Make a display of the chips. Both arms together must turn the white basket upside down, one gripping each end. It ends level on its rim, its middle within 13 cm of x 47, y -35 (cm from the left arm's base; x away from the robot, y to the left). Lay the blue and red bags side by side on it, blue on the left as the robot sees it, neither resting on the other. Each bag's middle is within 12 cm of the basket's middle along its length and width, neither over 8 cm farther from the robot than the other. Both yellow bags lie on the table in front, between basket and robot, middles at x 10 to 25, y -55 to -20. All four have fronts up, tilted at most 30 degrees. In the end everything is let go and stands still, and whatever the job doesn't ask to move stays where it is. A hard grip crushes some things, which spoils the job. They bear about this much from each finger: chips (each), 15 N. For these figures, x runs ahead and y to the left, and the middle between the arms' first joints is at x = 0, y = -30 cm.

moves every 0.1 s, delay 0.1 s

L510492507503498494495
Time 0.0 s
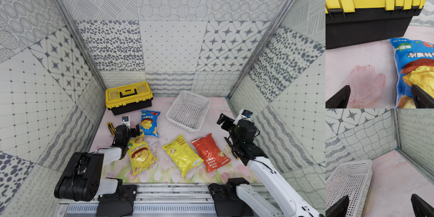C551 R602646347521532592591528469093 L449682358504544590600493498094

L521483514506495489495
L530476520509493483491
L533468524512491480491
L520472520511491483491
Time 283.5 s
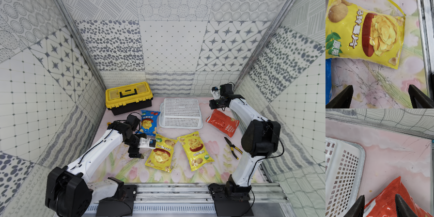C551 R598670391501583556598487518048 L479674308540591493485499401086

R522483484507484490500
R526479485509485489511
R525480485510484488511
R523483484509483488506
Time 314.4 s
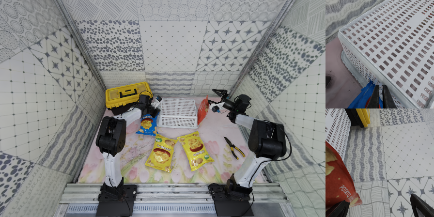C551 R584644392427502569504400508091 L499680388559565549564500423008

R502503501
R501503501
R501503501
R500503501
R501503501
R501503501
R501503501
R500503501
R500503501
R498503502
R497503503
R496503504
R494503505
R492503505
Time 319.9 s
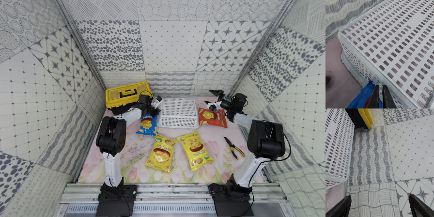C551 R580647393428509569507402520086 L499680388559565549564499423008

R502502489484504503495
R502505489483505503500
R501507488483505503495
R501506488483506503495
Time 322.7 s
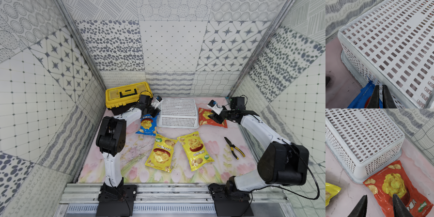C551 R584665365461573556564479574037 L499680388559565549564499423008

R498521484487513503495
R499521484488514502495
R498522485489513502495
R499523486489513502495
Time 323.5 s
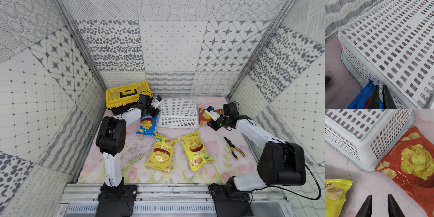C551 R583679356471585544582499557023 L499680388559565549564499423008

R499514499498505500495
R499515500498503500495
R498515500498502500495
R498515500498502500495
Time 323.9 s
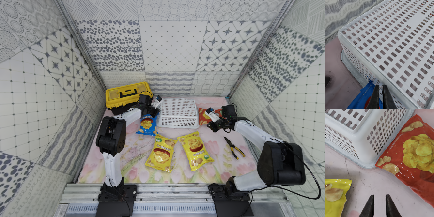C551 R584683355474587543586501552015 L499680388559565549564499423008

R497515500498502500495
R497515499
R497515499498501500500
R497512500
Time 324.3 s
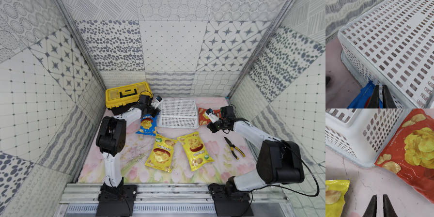C551 R584685354475587542587502549009 L499680388559565549564499423008

R497509501
R497507501
R497506501
R497506500
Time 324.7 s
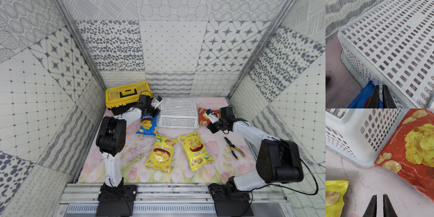C551 R584687354475588541587502548009 L499680388559565549564499423008

R497506500
R498504500
hold
hold
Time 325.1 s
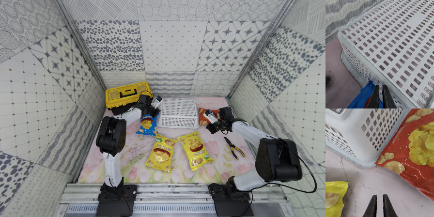C551 R583688354475588541587502549009 L499680388559565549564499423008

hold
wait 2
R500511500
R500523500
R500530502499500499500
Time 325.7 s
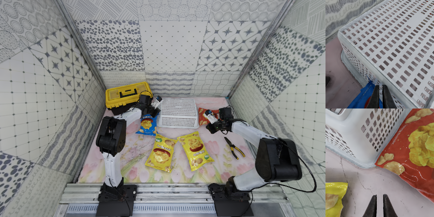C551 R583690354475588541587502549009 L499680388559565549564499423008

R500530505
R500517512
R500507516
R500500522
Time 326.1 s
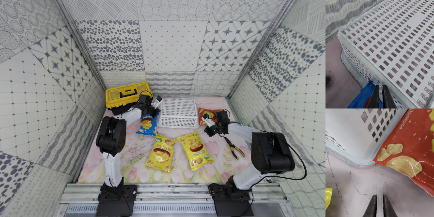C551 R583700354475589538587503549009 L499680388559565549564499423008

R500496528
R500492533
R500490534
R501492530
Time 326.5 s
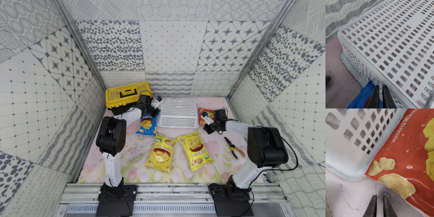C551 R583701361475589539587502549009 L499680388559565549564499423008

R501495527
R501496524
R502496523
R502495523
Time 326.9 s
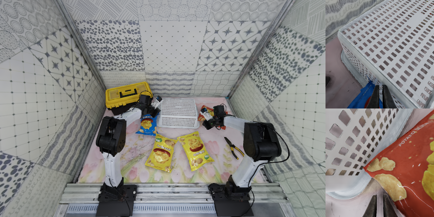C551 R583701370475588540587502549009 L499680388559565549564499423008

R503495523
R504496523
R505496523
R508496522
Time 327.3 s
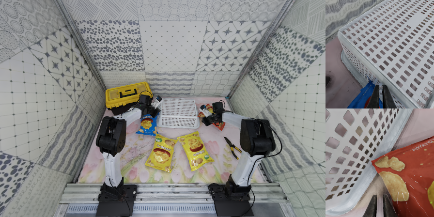C551 R583700376476588541587502549009 L499680388559565549564499423008

R511496522
R513497521
R516497521
R517498519
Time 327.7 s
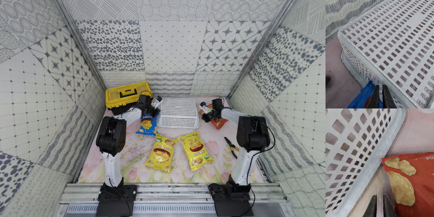C551 R585700383476588541587501549009 L499680388559565549564499423008

R515498516
R513497513498498501500
R508497507498498501500
R507497506498498502500
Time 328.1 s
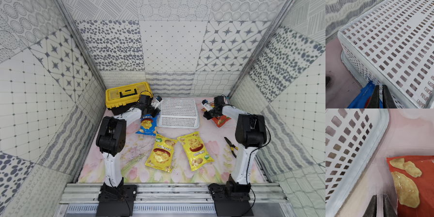C551 R590700389477588541588501548009 L499680388559565549564499423008

R506498505
R508498507
R509498507
R509498507
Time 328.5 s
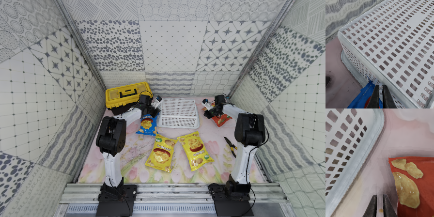C551 R591700390476589540587502549009 L499680388559565549564499423008

R508497507
R506498505
R504497503
R502498502
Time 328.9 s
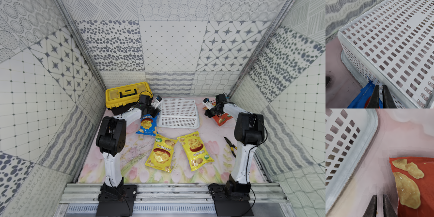C551 R593700392476589539587502549009 L499680388559565549564499423008

R502497502
R502497502
R502497502
R502497502
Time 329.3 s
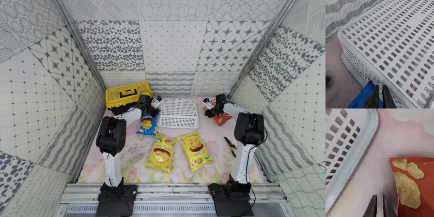C551 R593700392476589539587502549009 L499680388559565549564499423008

R501498501
hold
hold
hold
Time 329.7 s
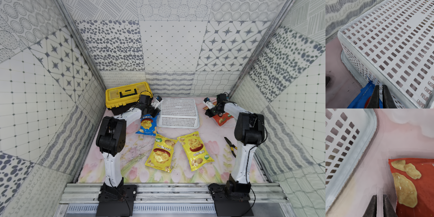C551 R594699392475589539587503550009 L499680388559565549564499423008

hold
R498491499501501500500
R496482498
R498468497502503501500
R501455497503504501500
R510436500505508501500
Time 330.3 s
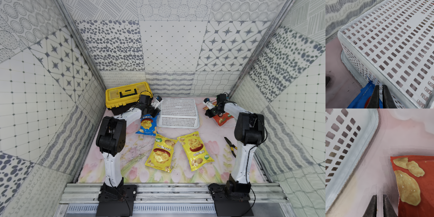C551 R593699391474589537587505549009 L499680388559565549564499423008

R516420502507511500500
R527426502506515500500
R536440498504518500500
R543462494501520499500
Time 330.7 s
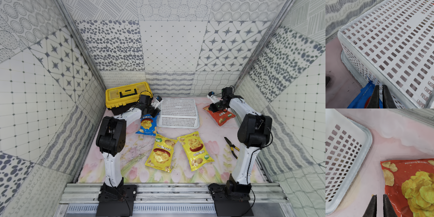C551 R598682394476587544590503543009 L499680388559565549564499423008

R546478492498521499500
R547481493499521499500
R545479497501520498500
R543481498501520498500
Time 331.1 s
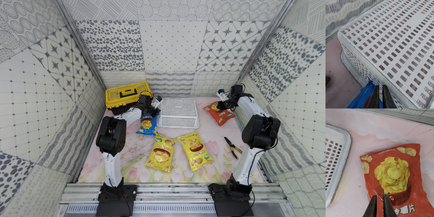C551 R614677392485588546597504523009 L499680388559565549564499423008

R541483499501519498500
R540486499500518498500
R544493499499520499500
R547500498498522499500
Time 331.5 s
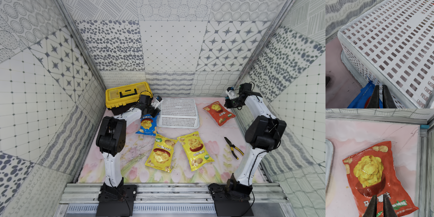C551 R626671393494587549600502508009 L499680388559565549564499423008

R543505497497521499500
R543511497497521499500
R543513499497521499500
R541513499498521499500
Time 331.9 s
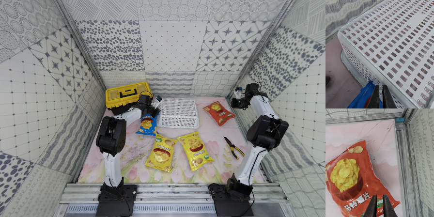C551 R639675392503588547599503489009 L499680388559565549564499423008

R539518499497520499500
R534522498497519499500
R523525500498514499500
R514528500499509499500
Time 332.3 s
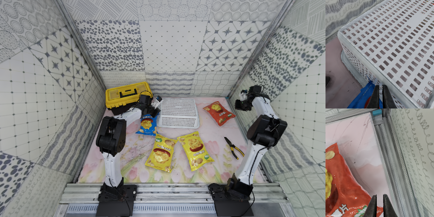C551 R648681392508590543597503475009 L499680388559565549564499423008

R508528502500506498500
R506531501500504498500
R504526501500504498500
R502519500500504498500
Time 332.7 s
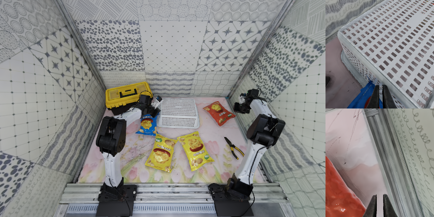C551 R650689391509591541596503472009 L499680388559565549564499423008

R495509497501504497500
R488504494501504497500
R483500488501504497500
R478485490504503497500
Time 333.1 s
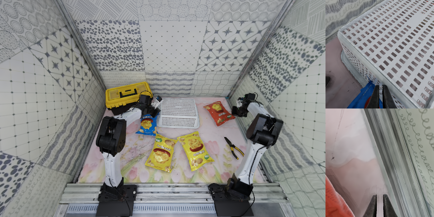C551 R647700387508593535595503470009 L499680388559565549564499423008

R482473492507501496500
R488469493509500495500
R494473490508498495500
R495479486507495496500
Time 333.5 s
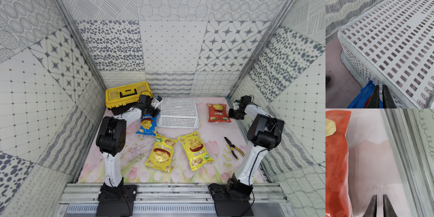C551 R641697382508593537596503472009 L499680388559565549564499423008

R493482485506493496500
R491483485506491497500
R488481487506491497500
R487481489506491497500
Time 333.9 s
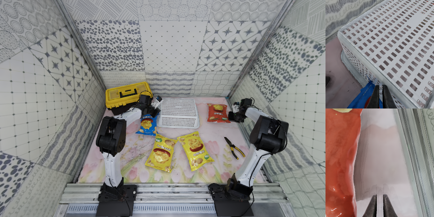C551 R637698377505593537598503479009 L499680388559565549564499423008

R486482489506492497500
R484483490506492497500
R482484490505492497500
R482484492505491497500
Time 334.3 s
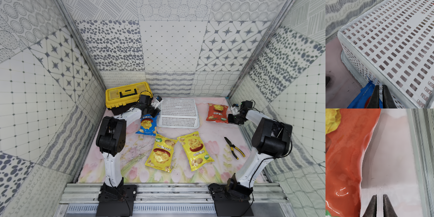C551 R634697371502592539599504486009 L499680388559565549564499423008

R478485494505491497500
R476486494505490497500
R475486496505491498500
R475486498505491498500
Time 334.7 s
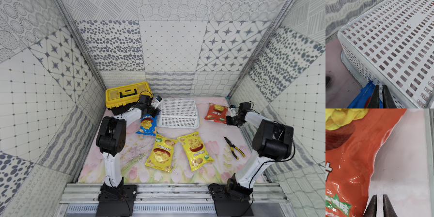C551 R628696368499592539600504494009 L499680388559565549564499423008

R477486500505492498500
R479487500505493498500
R482488500505494498500
R488488500505496498500
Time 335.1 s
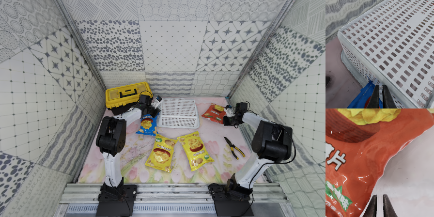C551 R621696368496592539600504502009 L499680388559565549564499423008

R489487501505496498500
R490487501505496498500
R488487501504496498500
R487487500504496498500
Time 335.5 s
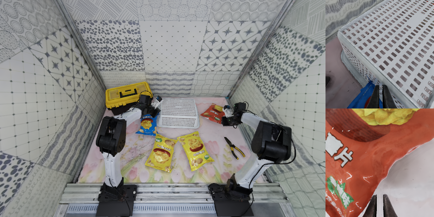C551 R619696368495592540600504505009 L499680388559565549564499423008

R487488500504496498500
R490488499504497498500
R493488499504498499500
R496488500504499499500
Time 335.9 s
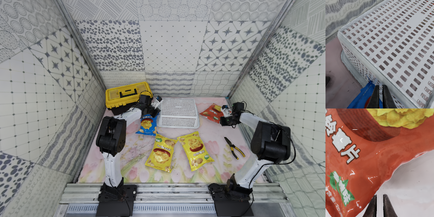C551 R616696368494592540600503508009 L499680388559565549564499423008

R496488500504499499500
R497488500504499498500
R497488500504499498500
R497489500504499498500
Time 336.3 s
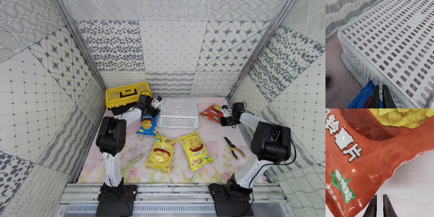C551 R615695368493591540600503509009 L499680388559565549564499423008

R499493501
hold
R501502500
R501503499
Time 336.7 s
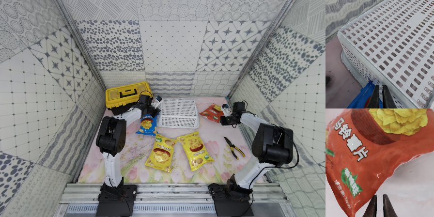C551 R615692368494590544599502510009 L499680388559565548564499423008

R501503499
R501502499
R501502499
hold
hold
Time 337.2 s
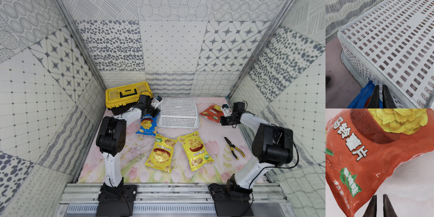C551 R615692368494590543600502510009 L499680388559565548564499423008

R493501500499499500500
R486500501499498500500
R481501502499495501500
R480501502500493501500
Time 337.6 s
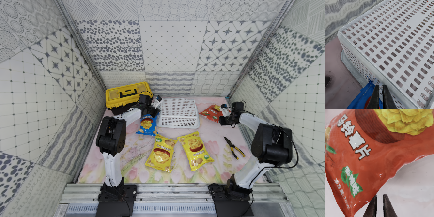C551 R612692368494590543599501512009 L499680388559565548564499423008

R482501502499491501500
R482501502499490501500
R480500504499489502500
R480500505499488502500
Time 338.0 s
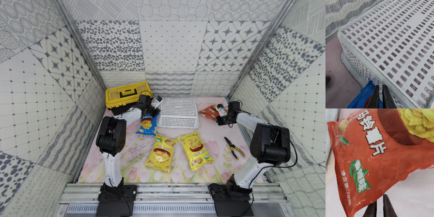C551 R607692369492590543598500520009 L499680388559565548564499423008

R481500508499488502500
R483501509499489502500
R485503508499491503500
R489504505498494503500
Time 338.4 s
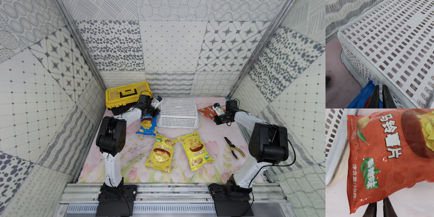C551 R603691371488590542595499530009 L499680388559565548564499423008

R490504505498494503500
R490503506498494503500
R489503508498493503500
R488503507498493503500
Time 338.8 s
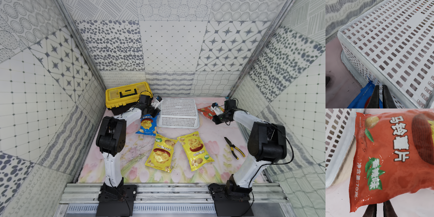C551 R601692372485590541594499535009 L499680388559565548564499423008

R490503506498495503500
R492503503498497503500
R495504502498498503500
R496504502498498503500
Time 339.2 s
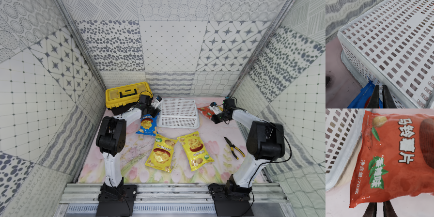C551 R599692373484590541592500538009 L499680388559565548564499423008

R496503502498498503500
R496503502498499503500
R497503501
R498502500
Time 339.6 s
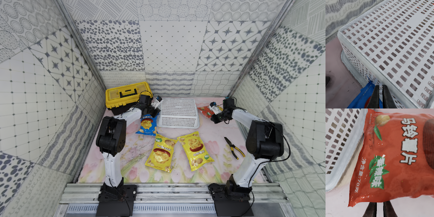C551 R598692374482590540592501539009 L499680388559565548564499423008

hold
hold
hold
hold
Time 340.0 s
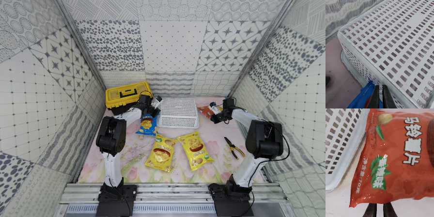C551 R598692374480590539592503540009 L499680388559565548564499423008

R503500492501498499500 L491492493
R506500484503496499500 L483484486
R507500481504494499500 L474479479499499498500
R507496482506492499500 L465470478500498495500
R508487491509492499500 L464466480502498493500
R506484496512491499500 L463474481501497488500
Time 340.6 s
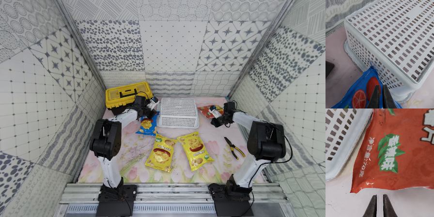C551 R598696368478590536589504545009 L491678383558566549567496425008

R504486496513489499500 L464484481499496484500
R503488497512490499500 L471490485499496484500
R503488498515488499506 L471490487499495481512
R502486499518486499506 L472487488501494479512
